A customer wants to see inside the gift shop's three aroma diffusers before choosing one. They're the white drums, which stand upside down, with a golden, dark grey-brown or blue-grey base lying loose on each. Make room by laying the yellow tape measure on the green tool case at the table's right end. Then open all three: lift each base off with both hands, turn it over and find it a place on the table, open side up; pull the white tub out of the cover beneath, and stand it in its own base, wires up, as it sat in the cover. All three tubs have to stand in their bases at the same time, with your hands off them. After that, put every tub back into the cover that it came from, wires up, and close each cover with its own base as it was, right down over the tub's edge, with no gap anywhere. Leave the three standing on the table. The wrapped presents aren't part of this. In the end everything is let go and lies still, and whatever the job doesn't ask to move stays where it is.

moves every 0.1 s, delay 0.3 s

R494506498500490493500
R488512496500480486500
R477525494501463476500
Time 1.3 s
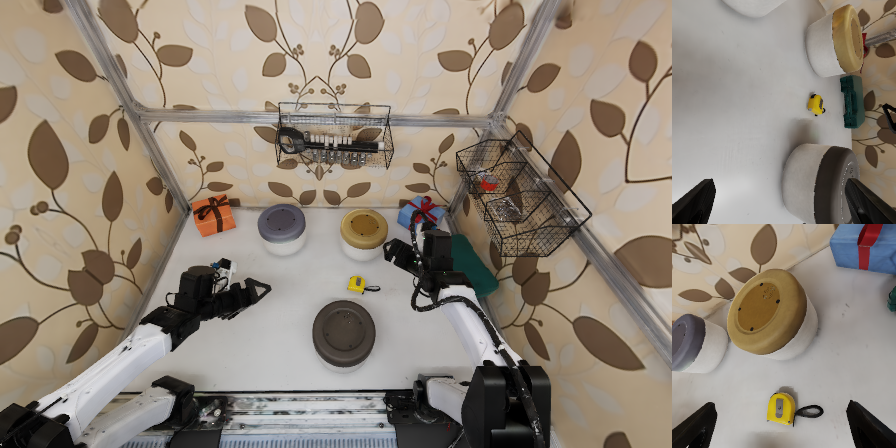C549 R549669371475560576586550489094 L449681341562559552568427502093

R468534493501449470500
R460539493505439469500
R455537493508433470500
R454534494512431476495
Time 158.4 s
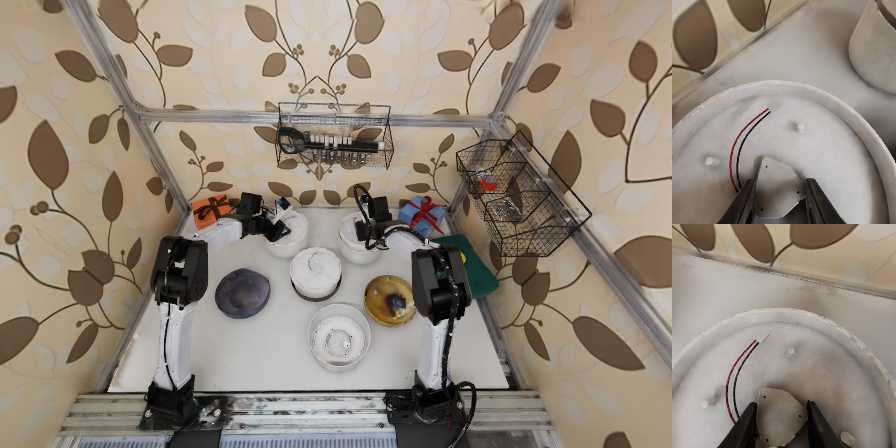C549 R528691413484573567597499524035 L458696416556567549566500425035

R497516512507500501490
R498521506504500500490
R499522502501500500490
R500517501
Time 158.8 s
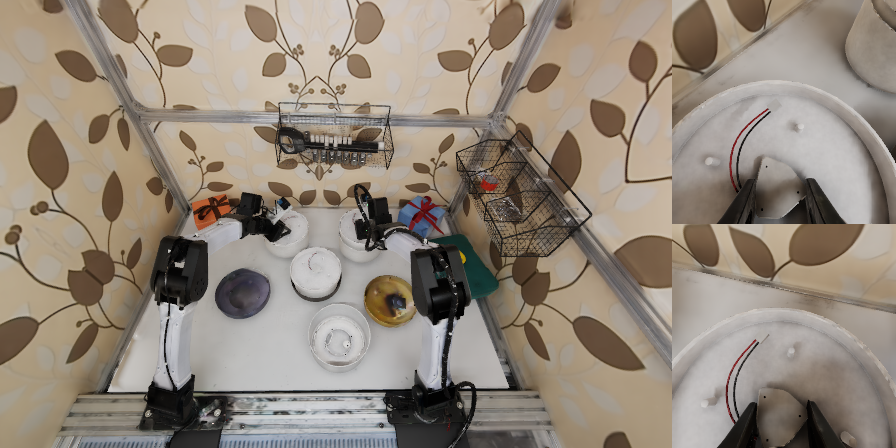C549 R528690416483568572597499524035 L458696416556567549566500425035

R499514501
R500514501
R500514501
R500514500
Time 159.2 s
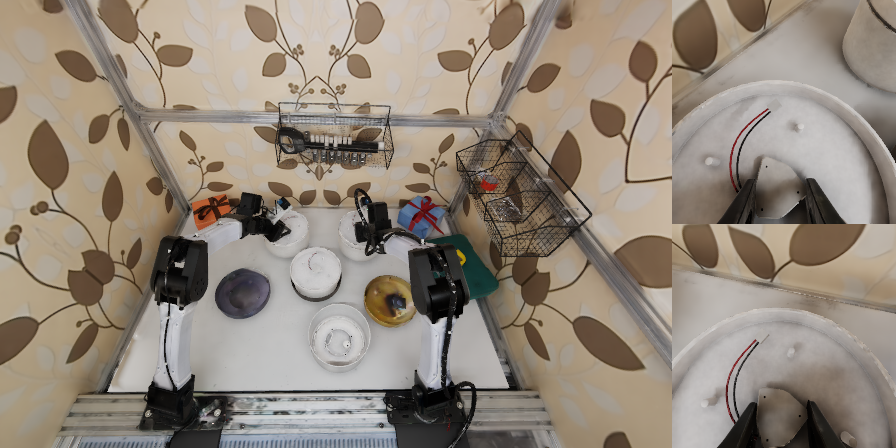C549 R528693416482565574597500524035 L458696416556567549566500425035

R500514500
R500514500
R500513498497500498490
R500511497497500498490
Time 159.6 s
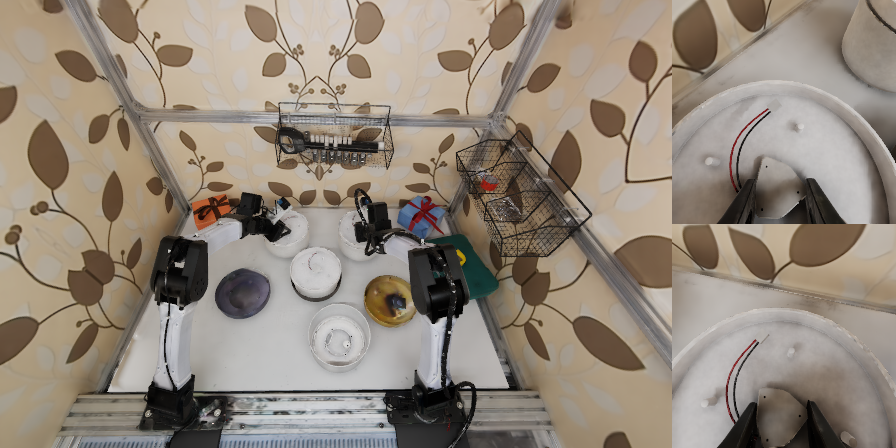C549 R527693417482565574597500524035 L458696416556567549566500425035

R500505497
R501502497
R502502497
R501502498
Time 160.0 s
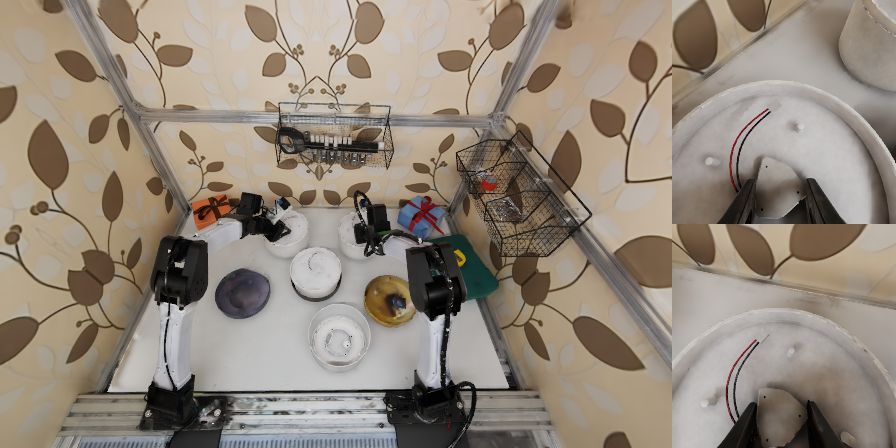C549 R527696417482565574597500524035 L458696416556567549566500425035

R501502498
R501502498
R502502498
R502501498
R502501498
R501501498
R501501498
R501501498
R501501498
R500501498
R500501498
R501501498
R501501498499500500519 L500500501500500500519
R501501498499500500519 L500500500500500500519
R499499500500500501515 L500500500500500500515
R495499499
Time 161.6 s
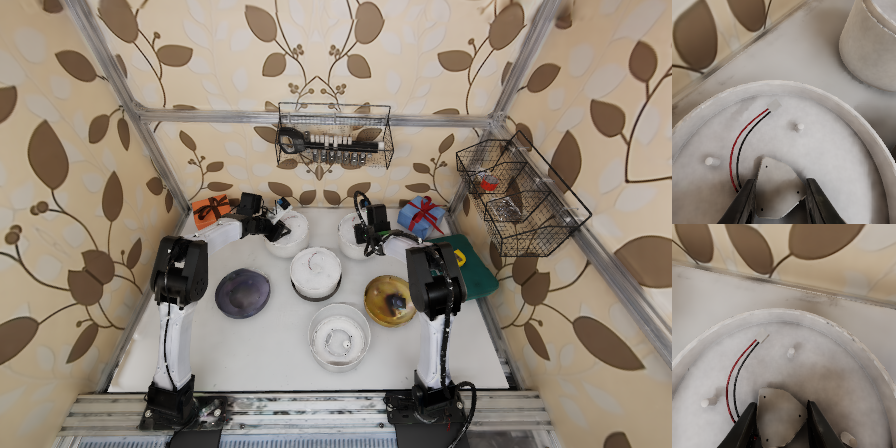C549 R528696417483566573597499523037 L458696416556567549566500425037

R495499499
R495499499
R496497496498498501500 L500497498499500500500
R497494493496499501500 L499494495497500501500
R498481490495498500500 L497483493497500501500
R498467490494498500500 L496471492497500501500
R487458480494495499500 L496460492
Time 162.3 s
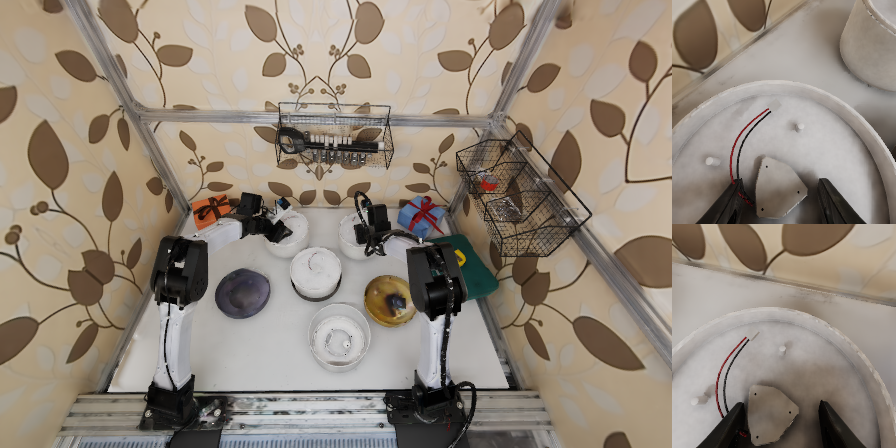C549 R529697416485567573598498522053 L458696416556567549566501425053

R474448473495492500500 L497450495501500500500
R456451459495487499500 L498448500504500499500
R442458450493483499500 L498453502506500498500
R438470442491481498500 L498466502504500499500
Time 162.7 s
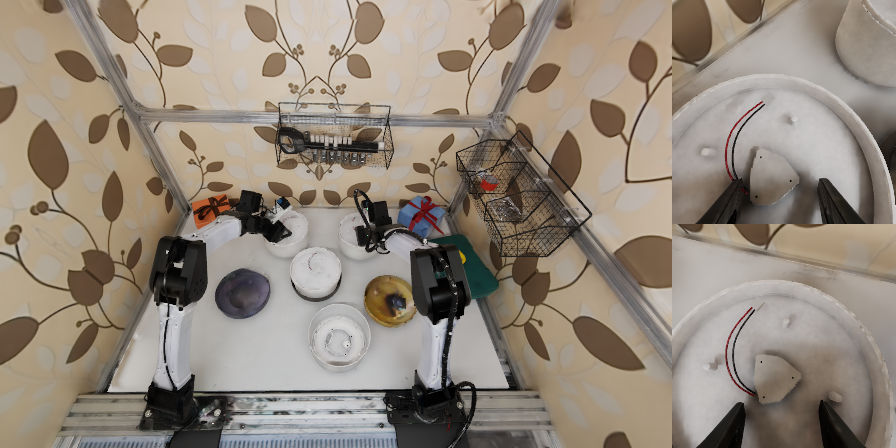C549 R529695409486577563597498524053 L457694414555570546566498425053

R439478440489482496500 L498476500
R440478443491482496500 L498480500
R439474447493483497500 L498481501
R447477463498486499500 L498481501503500499500
